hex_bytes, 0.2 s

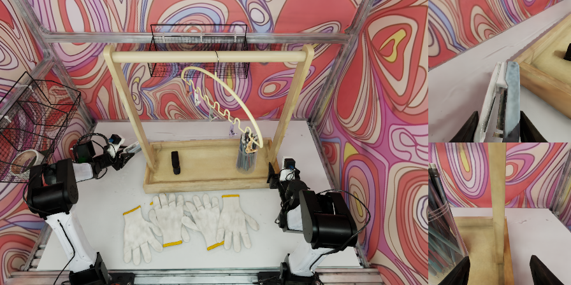R 250 766 521, -5 9 100, 100 0 5, 69. L -383 825 635, 58 39 72, 75 9 -65, 45. Camera 884, 0 77 64, 100 0 0

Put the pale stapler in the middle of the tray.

8008008008008008003E07B68BE6FC8158127E1FFF
